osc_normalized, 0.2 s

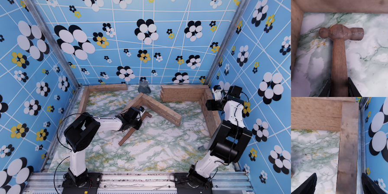R 401 -480 173, 60 1 -80, 6 -100 3, 71. L 362 1 21, 49 -36 -79, -59 -80 0, 26. Camera -118 -59 882, 64 1 -77, 1 -100 -1

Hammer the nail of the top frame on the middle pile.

[-0.004, 0.005, -0.005, 0.003, 0.003, 0.002, -0.54, 0.004, 0.000, 0.000, 0.000, 0.000, 0.000, 1.00]
